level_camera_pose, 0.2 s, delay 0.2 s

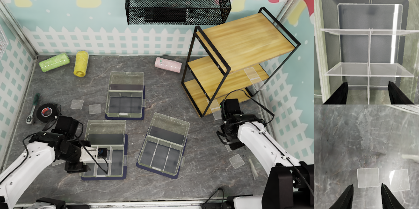R 350 797 279, 39 91 13, 32 0 -95, 43. L -231 818 190, 27 96 1, 3 0 -100, 63. Camera 863, 4 88 47, 100 -4 0
R588699320539591513532500405043 L442704298527596501503500400063

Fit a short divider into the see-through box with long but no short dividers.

R588699320539591513532500405042 L439689305529596506517501402064
